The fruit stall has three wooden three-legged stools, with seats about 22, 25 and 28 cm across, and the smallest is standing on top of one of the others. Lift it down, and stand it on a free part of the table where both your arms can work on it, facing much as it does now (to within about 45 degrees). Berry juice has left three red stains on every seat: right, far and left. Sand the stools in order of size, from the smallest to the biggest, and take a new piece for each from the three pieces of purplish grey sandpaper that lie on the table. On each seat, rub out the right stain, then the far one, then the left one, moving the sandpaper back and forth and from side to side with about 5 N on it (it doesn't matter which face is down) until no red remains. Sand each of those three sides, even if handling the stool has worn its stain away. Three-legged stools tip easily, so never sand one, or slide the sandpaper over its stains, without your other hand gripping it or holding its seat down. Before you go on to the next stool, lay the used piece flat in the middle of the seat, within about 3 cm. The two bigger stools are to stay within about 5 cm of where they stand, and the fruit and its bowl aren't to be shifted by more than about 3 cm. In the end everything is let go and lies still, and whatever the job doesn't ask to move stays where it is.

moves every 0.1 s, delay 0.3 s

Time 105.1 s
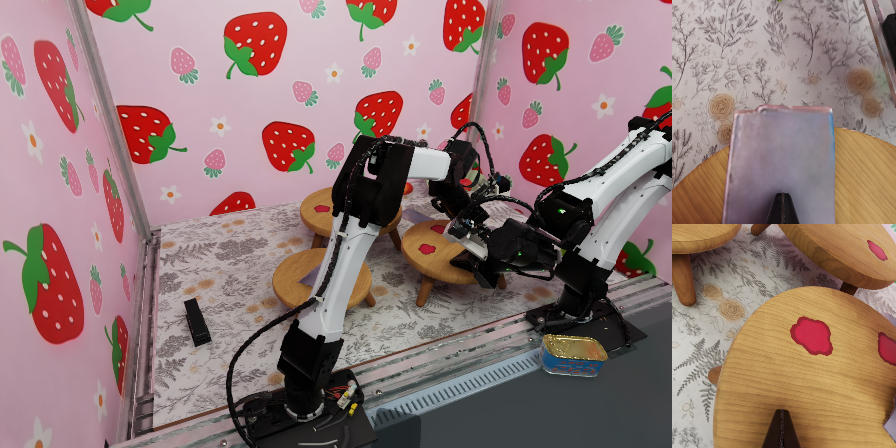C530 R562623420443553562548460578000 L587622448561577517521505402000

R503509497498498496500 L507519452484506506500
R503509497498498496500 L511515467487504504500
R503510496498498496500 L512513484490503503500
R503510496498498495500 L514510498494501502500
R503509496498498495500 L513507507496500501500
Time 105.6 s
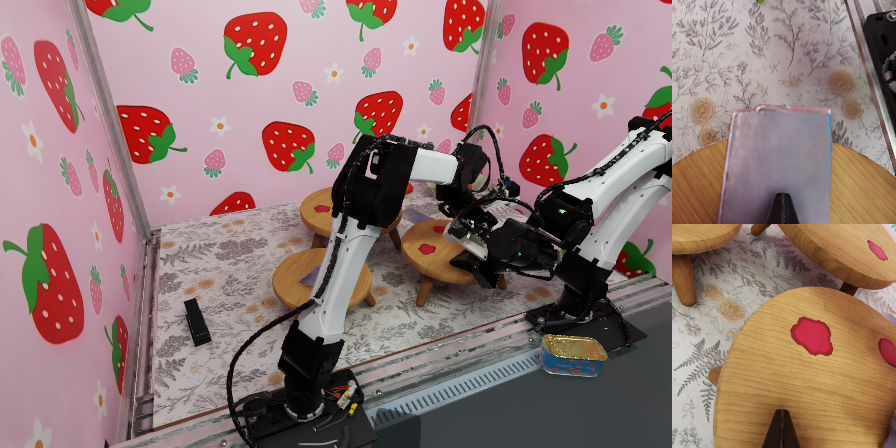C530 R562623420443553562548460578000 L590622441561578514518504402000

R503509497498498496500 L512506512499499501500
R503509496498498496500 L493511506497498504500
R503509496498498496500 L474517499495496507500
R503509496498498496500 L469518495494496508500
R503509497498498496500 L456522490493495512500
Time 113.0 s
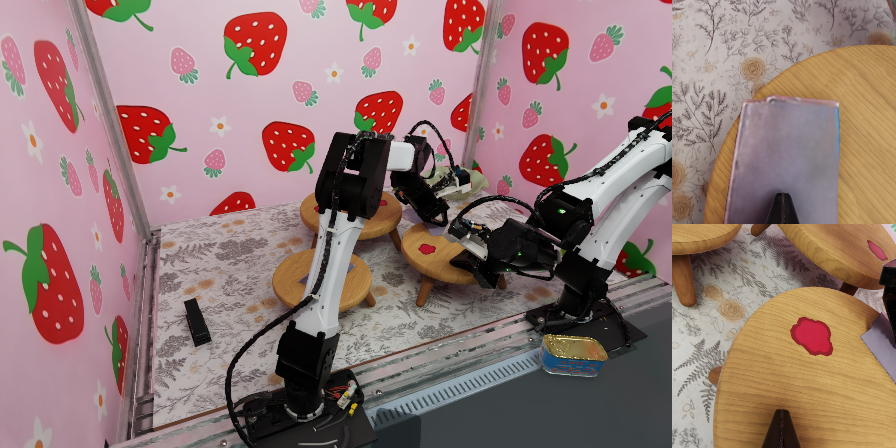C530 R562623420443553562548460578000 L568622458563577511517501401000

R503509496498498495500 L487515492496498505500
R503509497498498496500 L481516489494498505500
R503509496498498496500 L470518484492497507500
R503509496498498496500 L456522480489496510500
R503509496498498495500 L447523478488495512500
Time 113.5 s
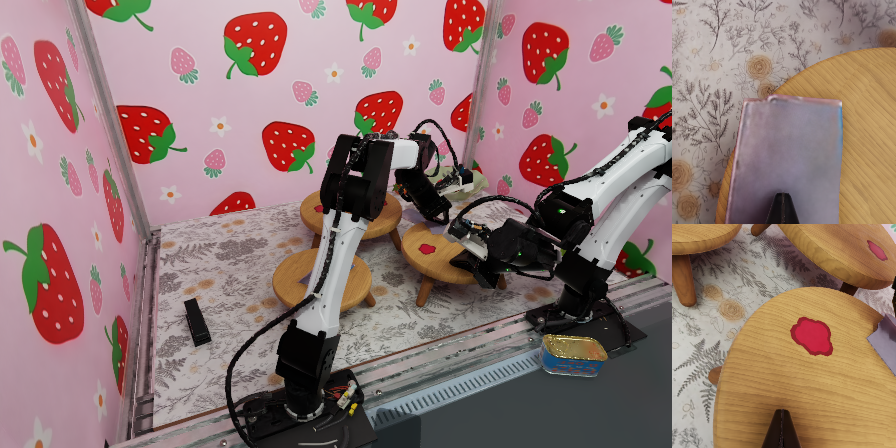C530 R562623420443553562548460578000 L569622460561578513518503402000

R503509497498498496500 L442525476486494514500
R503509497498498496500 L469520480488497511500
R503509496498498496500 L496515483491500508500
R503509496498498495500 L506515484491501507500
R503509496498498495500 L520511488493502504500
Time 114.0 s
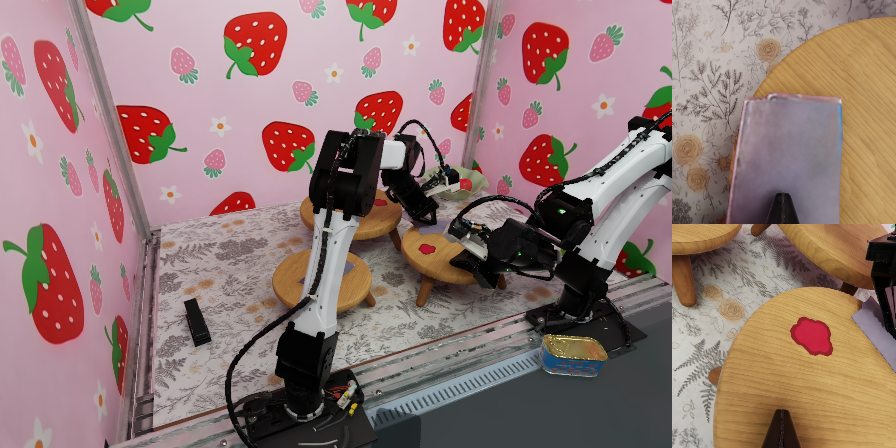C530 R562623420443553562548460578000 L560622460560579515522503402000

R503509497498498496500 L531509491494503500500
R503509496498498496500 L541506493496505497500
R503509496498498495500 L547503493498506494500
R503509496498498495500 L527505497498504496500
R503509497498498496500 L506508503498501499500
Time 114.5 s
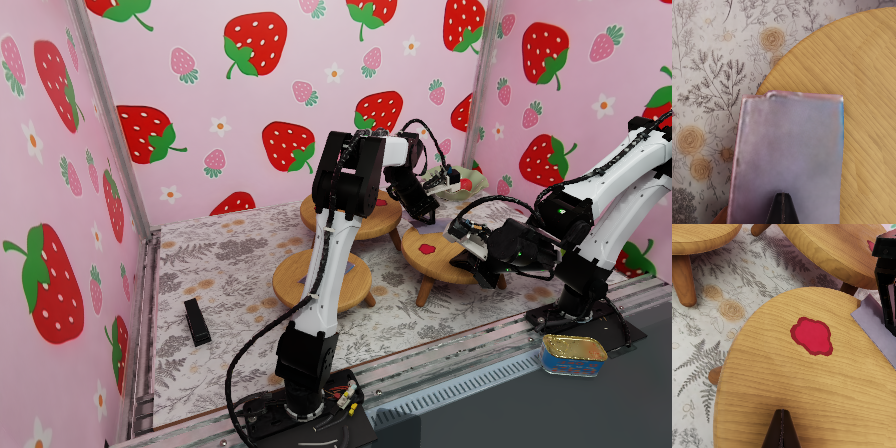C530 R562623420443553562548460578000 L563622462556582515522503403000

R503509496498498496500 L491509508498499500500
R503509496498498496500 L484510512499497502500
R503509496498498495500 L477510516500496503500
R503509497498498495500 L472512518500496505500
R503509497498498496500 L482513499497498504500
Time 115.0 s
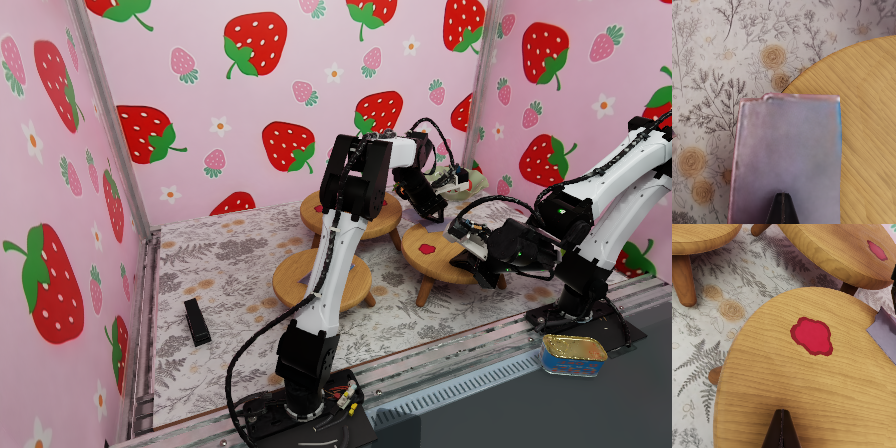C530 R562623420443553562548460578000 L566622463558580515521504402000

R503509496498498496500 L493515481494500504500
R503509496498498495500 L500516467492502503500
R503509496498498495500 L505516453488503503500
R503509497498498496500 L508516442484505504500
R503509496498498496500 L508517438481505504500
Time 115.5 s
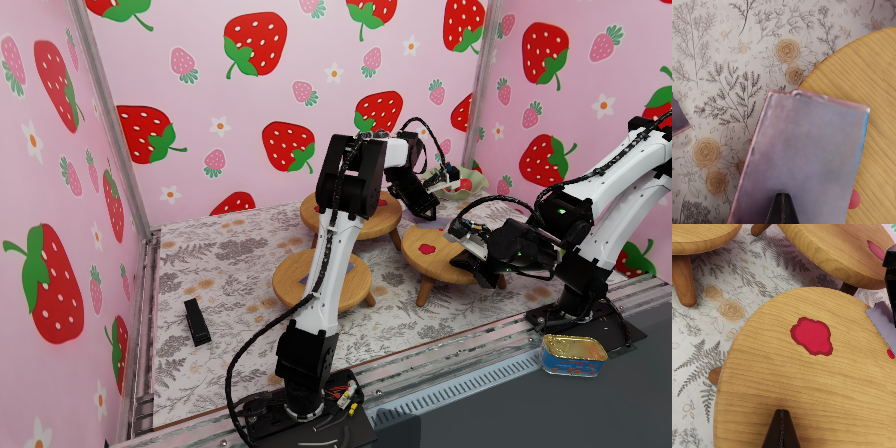C530 R562623420443553562548460578000 L563623466558579519523507403000

R503509496498498496500 L511518427477507503500
R503509496498498495500 L511519431477507503500
R503509497498498495500 L514520424475509502500
R503509497498498495500 L513520431475508502500
R503509496498498496500 L507519450478506503500
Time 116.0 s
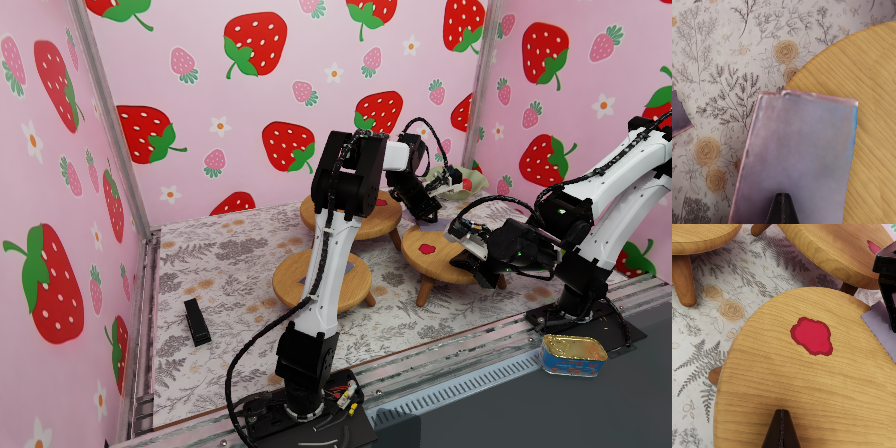C530 R562623420443553562548460578000 L563622462557579522523511403000

R503509496498498496500 L501518470482504503500
R503509496498498495500 L498516482484503503500
R503509497498498495500 L494515497488501503500
R503509497498498496500 L490515508492500503500
R503509496498498496500 L489514513495499503500
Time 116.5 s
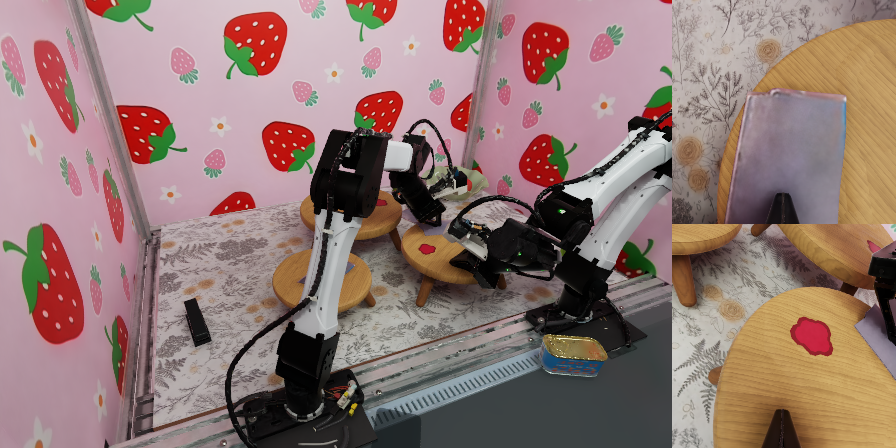C530 R562623420443553562548460578000 L564622459556580519522507403000

R503509496498498495500 L485512523500497503500
R503509496498498495500 L481511532503496504500
R503509497498498496500 L488512512500498504500
R503509496498498496500 L498513488496501503500
R503509496498498496500 L505515472494503503500
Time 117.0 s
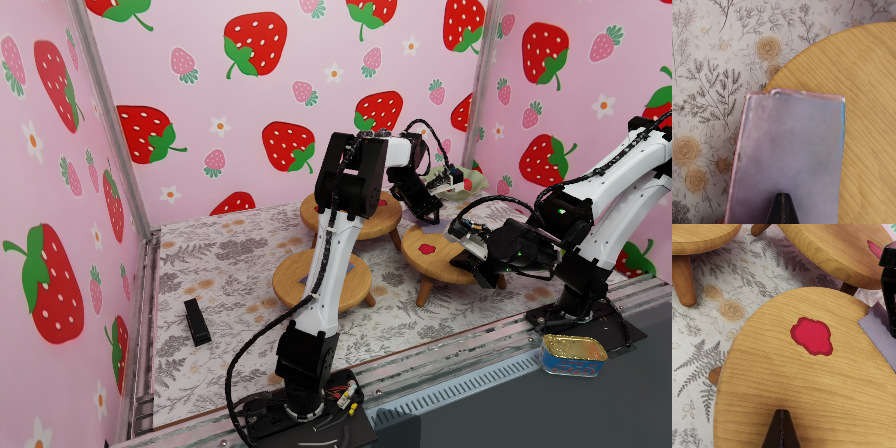C530 R562623420443553562548460578000 L562623464557581515523503403000

R503509496498498495500 L509516458491504503500
R503509497498498495500 L512516445487505503500
R503509497498498495500 L513516443484506503500
R503509496498498496500 L516517431479508502500
R503509496498498496500 L519518422476509501500
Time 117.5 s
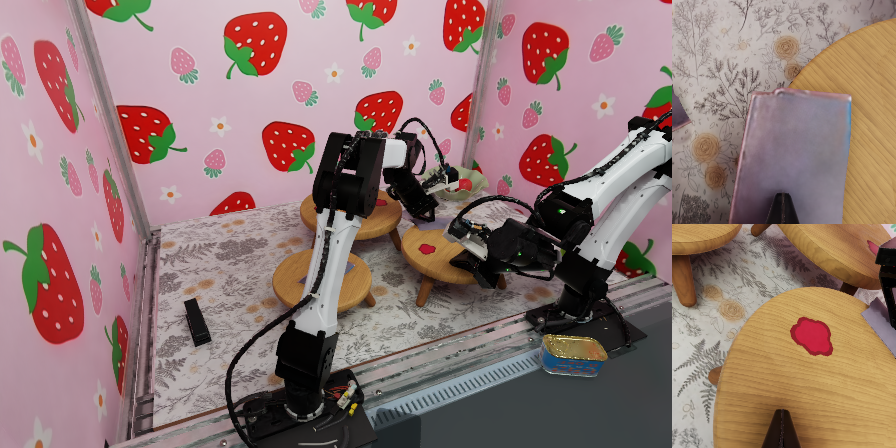C530 R562623420443553562548460578000 L561623465557579521524509403000

R503509496498498495500 L517517425476509501500
R503509497498498495500 L516517430475509501500
R503509497498498496500 L498519439478505503500
R503509496498498495500 L480519445482502505500
R503509496498498495500 L479519446482501506500
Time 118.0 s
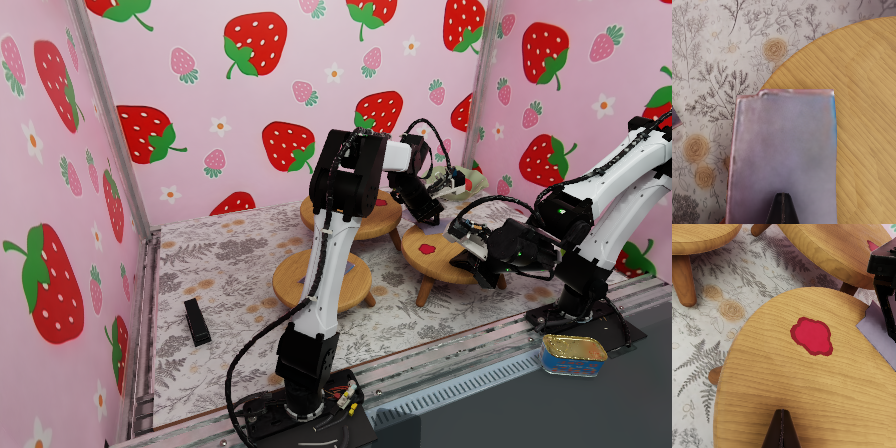C530 R562623420443553562548460578000 L564622458557580520522509403000

R503509496498498496500 L474519444481502506500
R503509496498498496500 L472520442481502506500
R503509496498498495500 L474519445481502506500
R503509497498498495500 L473519445481502506500
R503509497498498495500 L475518448483503506500
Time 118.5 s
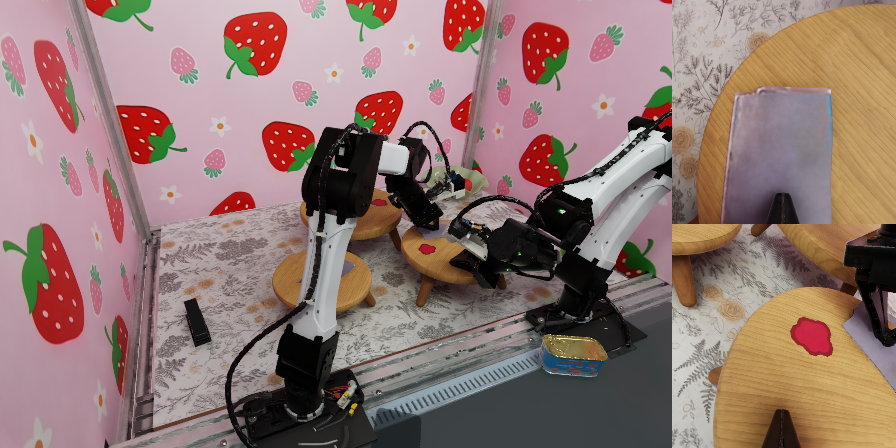C530 R562623420443553562548460578000 L560622452558579521523509403000

R503509496498498495500 L474517447483503505500
R503509496498498495500 L479518452483503506500
R503509496498498495500 L481517455484503506500
R503509496498498495500 L482516458485502506500
R503509496498498495500 L481516457485502505500
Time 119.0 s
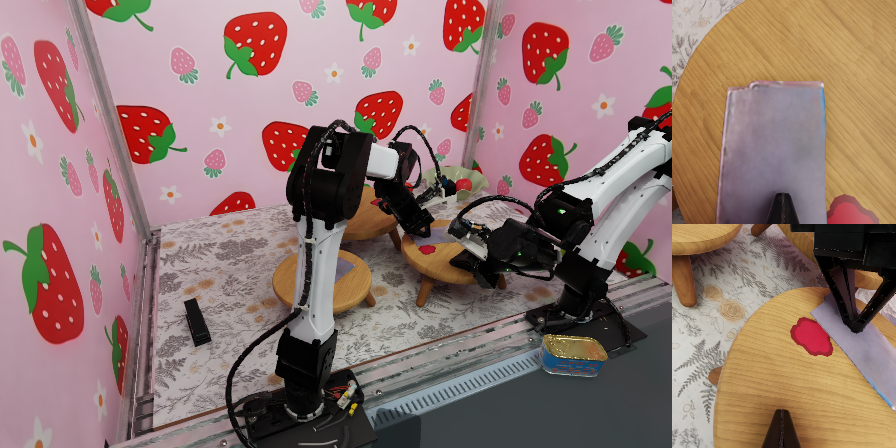C530 R562623420443553562548460578000 L553622445557580519523506403000

R503509496498498495500 L481516457484502505500
R503509496498498495500 L481516458484502506500
R503509496498498495500 L482516458484502506500
R503509496498498495500 L482516458484502506500
R503509496498498495500 L483516460484502505500
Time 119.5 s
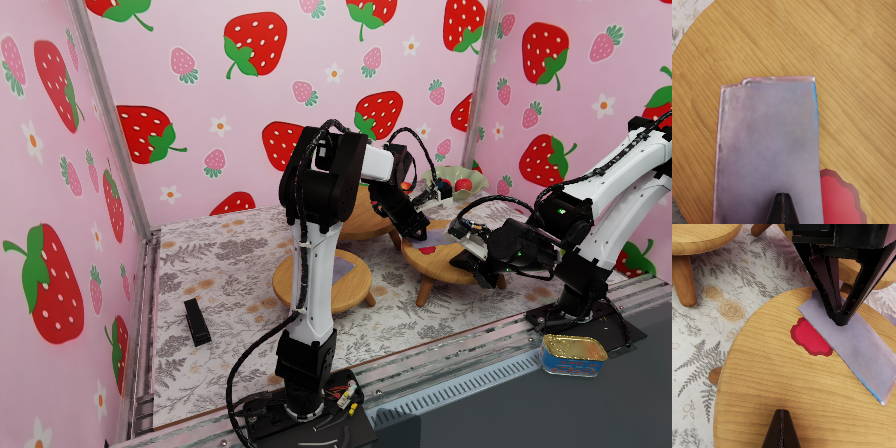C530 R562623420443553562548460578000 L551622442557580519523506403000

R503509496498498495500 L485516462484502505500
R503509496498498495500 L488516464485502505500
R503509497498498495500 L489516465485502505500
R503509496498498495500 L489516465485502505500
R503509496498498495500 L500500500500500500500
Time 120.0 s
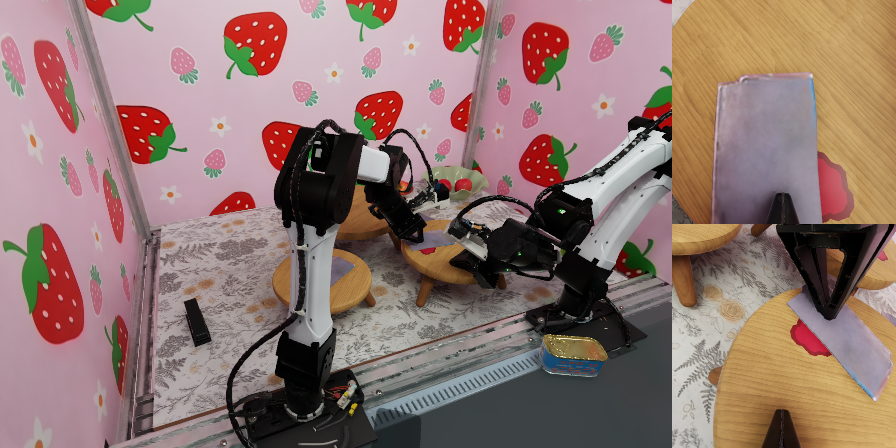C530 R562623420443553562548460578000 L549622440557580518522506403000

R503509496498498495500
R503509496498498495500 L499501498
R503509496498498495500 L499501498
R503509496498498495500 L499501497
R503509496498498495500 L500501497
R503509496498498495500 L500501497
R503509496498498495500 L499501497
R503509496498498495500 L500501497
R503509496498498495500 L500501497
R503509496498498495500 L500501497
R503509496498498495500 L500501497
R503509496498498495500 L502507499496500502500
R503509496498498495500 L505513500492501503500
R503509496498498495500 L502511512495499504500
R503509496498498495500 L497509523499498503500
R503509496498498495500 L500510505498500502500
R503509496498498495500 L505511489497501501500
R503509496498498495500 L507511480497502501500
R503509496498498495500 L511512466494503501500
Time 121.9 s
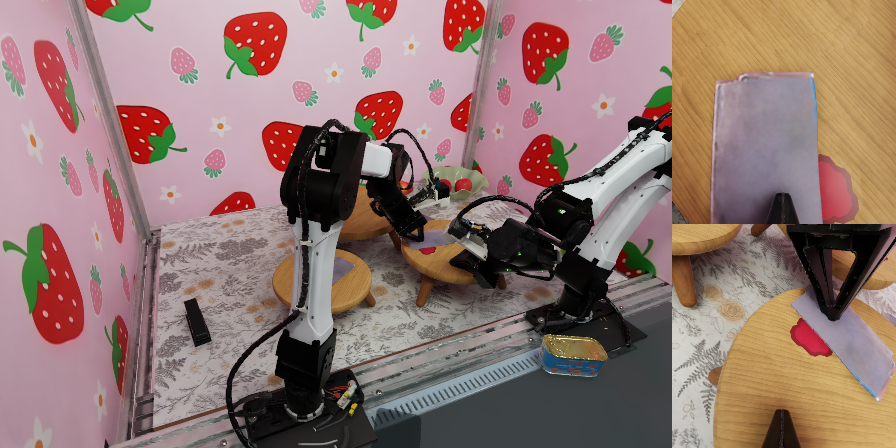C530 R562623420443553562548460578000 L550622441556582512522500402000

R503509496498498495500 L513513453490505501500
R503509496498498495500 L512513451487505501500
R503509496498498495500 L515513441482507500500
R503509496498498495500 L516514432479508499500
R503509496498498495500 L511512449481507500500
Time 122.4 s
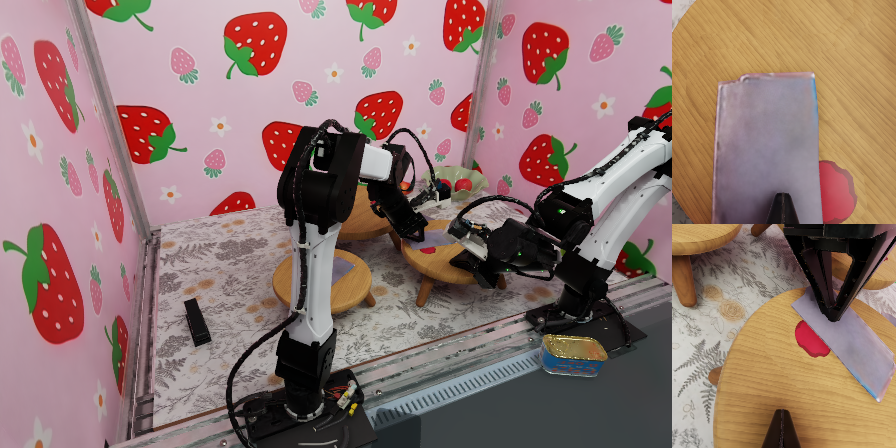C530 R562623420443553562548460578000 L550622441556581519523507403000

R503509496498498495500 L504511469485505500500
R503509496498498495500 L500511483487503500500
R503509496498498495500 L496509498490501500500
R503509496498498495500 L493509509493500501500
R503509496498498495500 L492508512496500502500
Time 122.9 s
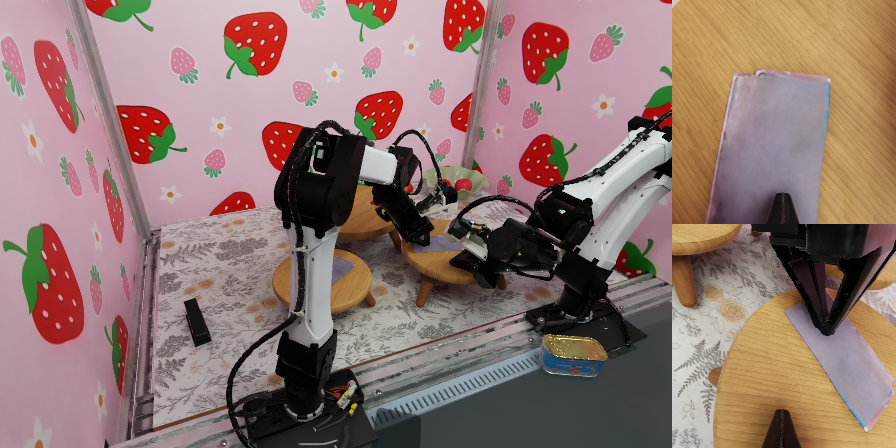C530 R562623420443553562548460578000 L552622437556581517522505403000

R503509496498498495500 L490506523501498503500
R503509496498498495500 L486504534506496504500
R503509496498498495500 L482507521504496505500
R503509496498498495500 L479510504502497506500
R503509496498498495500 L478513487499498507500
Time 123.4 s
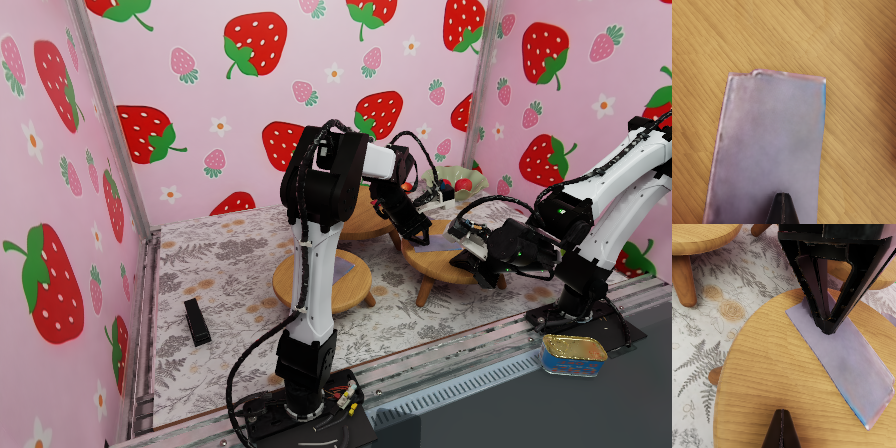C530 R562623420443553562548460578000 L552622439558581509521497402000

R503509496498498495500 L476515475495499508500
R503509496498498495500 L473517468491498509500
R503509496498498495500 L473518463488499510500
R503509496498498495500 L492514469489501507500
R503509496498498495500 L510511476491502504500
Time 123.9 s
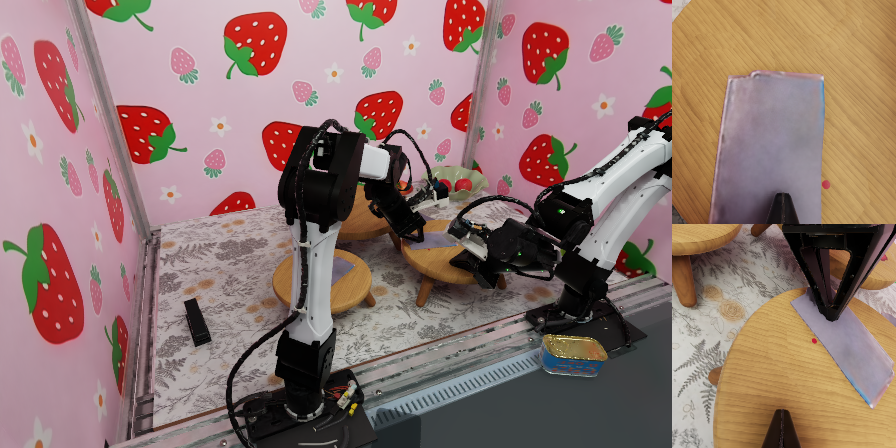C530 R562623420443553562548460578000 L548622440558580515522502402000

R504509496498498495500 L513510479491503503500
R503509496498498495500 L524507484492503500500
R503509497498498495500 L536503487493505496500
R503509497498498495500 L545499490495506494500
R503509496498498495500 L548496492497507492500
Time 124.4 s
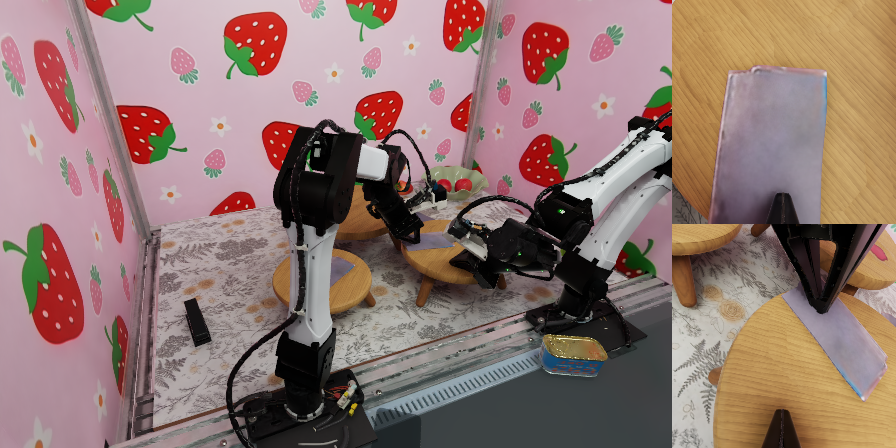C530 R562623420443553562548460578000 L547622439554583516523504403000

R503509496498498495500 L524500487495505495500
R503509496498498495500 L503505482493503497500
R503509496498498495500 L495506481493502498500
R504509496498498495500 L483509476491501500500
R503509496498498495500 L471513471489500504500
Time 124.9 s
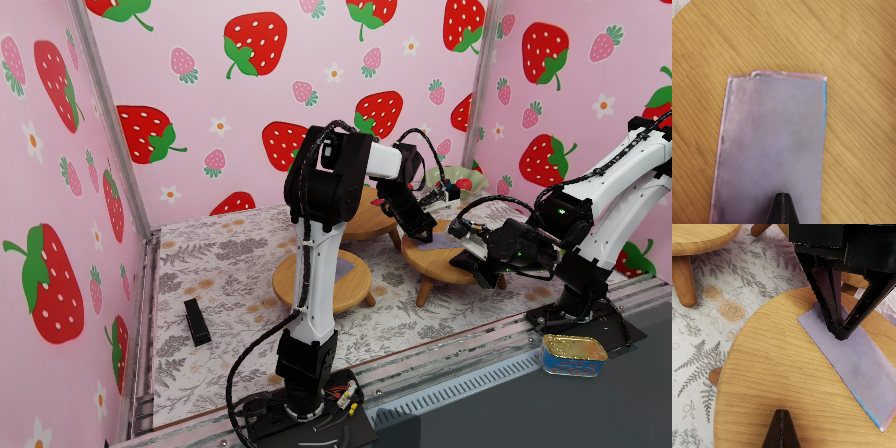C530 R562623420443553562548460578000 L554622440555582515521503402000

R504509497498498495500 L463515469488499507500
R504509497498498495500 L458517467487498510500
R504509496498498495500 L480513473489500507500
R504509496498498495500 L503510480491502504500
R504509497498498495500 L510509482492503503500
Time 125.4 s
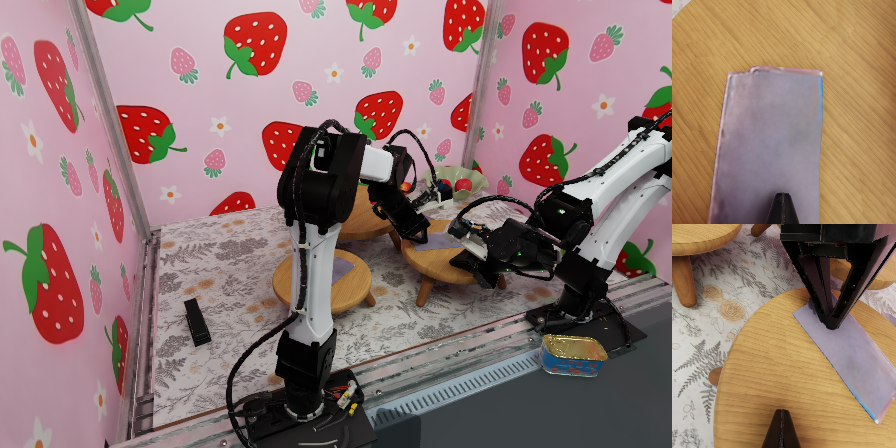C530 R562623420443553562548460578000 L549622439558580515522502403000

R504509497498498495500 L521505487493504501500
R504509497498498495500 L533502490495505497500
R504510496498498495500 L543499493496506495500
R504510496498498495500 L546495494498506493500
R504509497498498495500 L540495493498506492500
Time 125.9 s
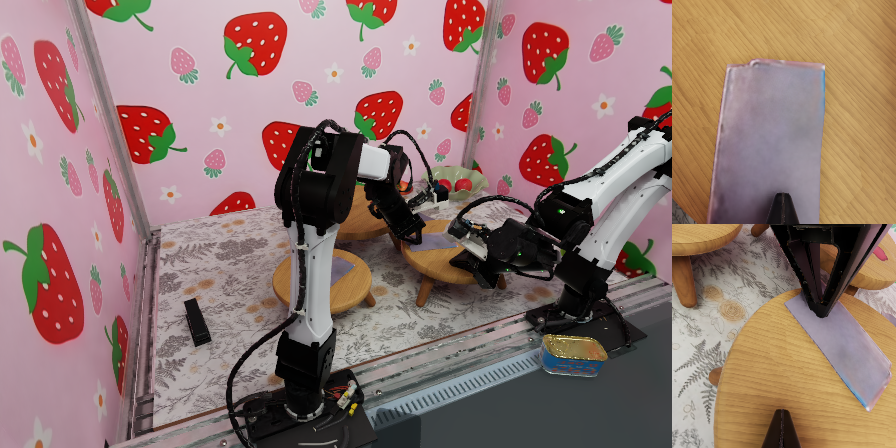C530 R562623420443553562548460578000 L549622439554583515523502403000

R504509497498498495500 L533499488496505494500
R504509497498498495500 L527502484493503496500
R504510496498498495500 L529502484493504496500
R504509496498498495500 L532502483494504496500
R504510497498498495500 L532501483494504496500
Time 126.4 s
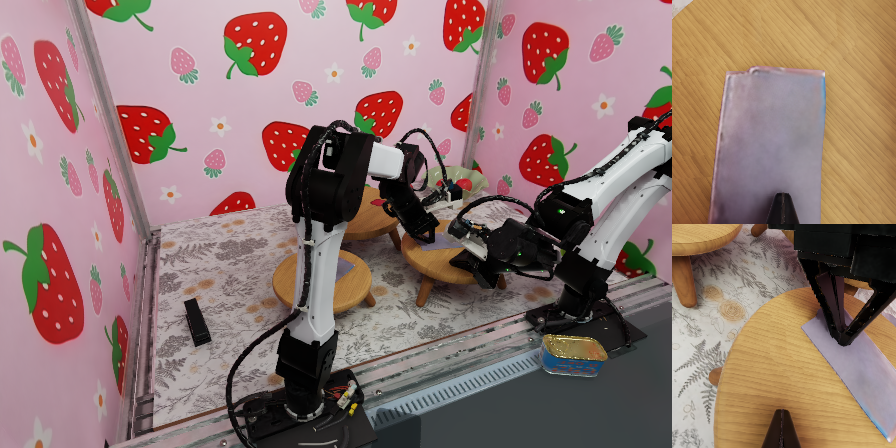C530 R562623420443553562548460578000 L556622440555582514521502402000

R504509497498498495500 L531501483495504496500
R504509497498498495500 L530500484495505495500
R504509497498498495500 L528501484495504495500
R504509496498498495500 L527501485495504496500
R504510497498498495500 L527500485495504496500
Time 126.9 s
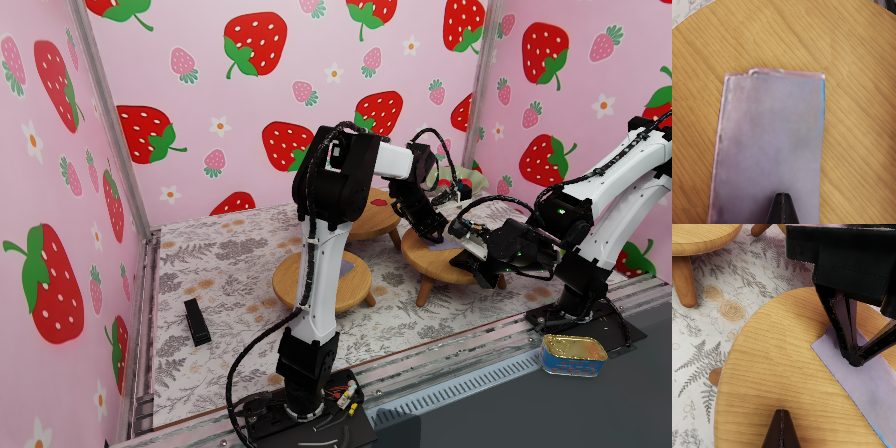C530 R562623420443553562548460578000 L561622439555583514521502402000

R504510496498498495500 L526500485495505496500
R504509496498498495500 L521500485495504496500
R504509496498498495500 L518501486495504496500
R504509497498498495500 L517501486495504496500
R504509497498498495500 L517501486495504496500
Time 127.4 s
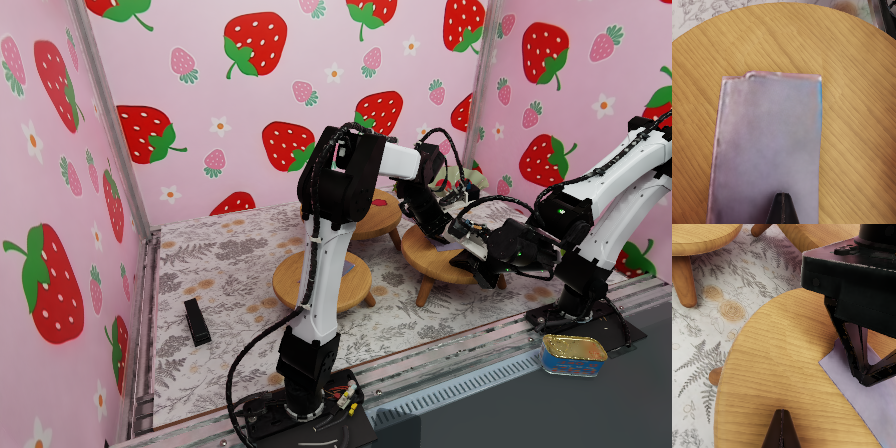C530 R562623420443553562548460578000 L565622439555583513521501402000

R504509497498498495500 L500500500500500500500
R504509497498498495500
R504509496498498495500
R504510496498498495500 L503500497
R504510496498498495500 L503500497
R504509497498498495500 L503500497
R504509497498498495500 L503500497
R504509497498498495500 L503500497
R504510496498498495500 L503500497
R504509496498498495500 L503500497
R504509497498498495500 L503500497
R504509497498498495500 L503500497
R504509497498498495500 L503485497
R504510496498498495500 L503470497
R504510496498498495500 L503467497
R502502498499499497500 L506461496500502497500
R500494501500500500500 L506462494499502496500
R501482499 L503466492499502496500
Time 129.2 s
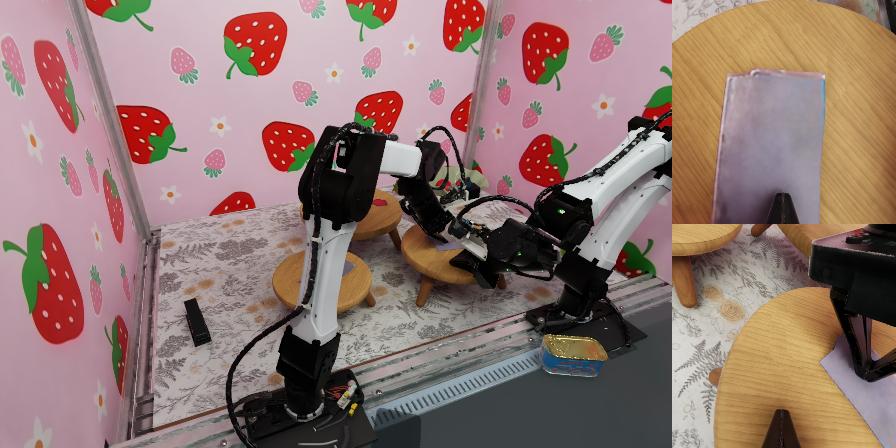C530 R562623420443553562548460578000 L564619440552584514523503403000

R502474498 L501470491499503496500
R502466497 L499475490499503496500
R500469499 L501476491500503495500
R503473496 L504473492501503494500
R506477494 L505471492502503493500
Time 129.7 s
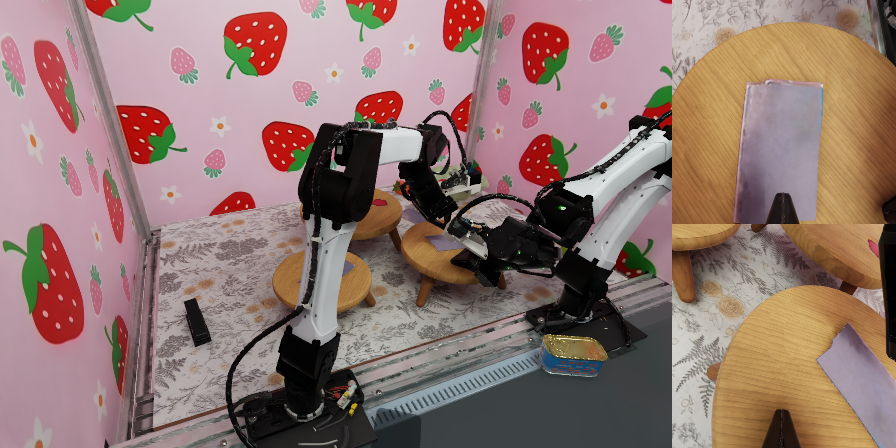C530 R563620420444555562546458578000 L562613440550586513524501403000

R506476492 L505470492502504493500
R505475494500502504500 L506469493503504493500
R505476496501502505500 L506467493503504492500
R505476498502503505500 L507467493504504492500
R504476498502503505500 L507467492503504492500
